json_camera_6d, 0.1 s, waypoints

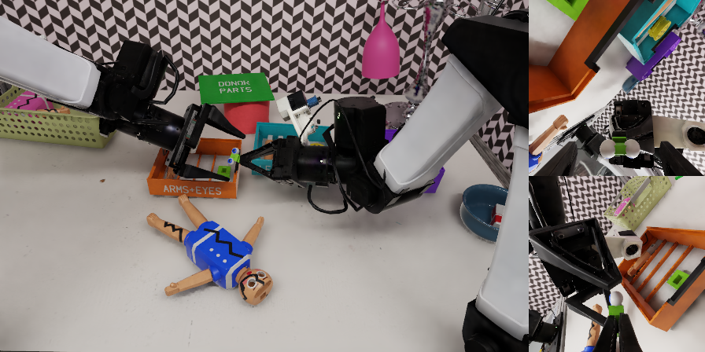R -26 -25 611, -94 -6 33, 32 16 94, 5. L -57 -33 614, 87 35 34, 36 -93 4, 68. Camera 480, 3 -76 -65
{"right": {"position": [-0.026, -0.025, 0.611], "rotation": [0.112, -0.985, 0.130, 0.315, 0.160, 0.935], "gripper": 0.005}, "left": {"position": [-0.057, -0.033, 0.614], "rotation": [-0.329, -0.081, 0.941, 0.355, -0.934, 0.044], "gripper": 0.068}}

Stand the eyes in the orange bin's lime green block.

{"right": {"position": [-0.026, -0.026, 0.611], "rotation": [0.112, -0.985, 0.130, 0.310, 0.159, 0.937], "gripper": 0.000}, "left": {"position": [-0.058, -0.036, 0.618], "rotation": [-0.348, -0.100, 0.932, 0.361, -0.932, 0.035], "gripper": 0.067}}
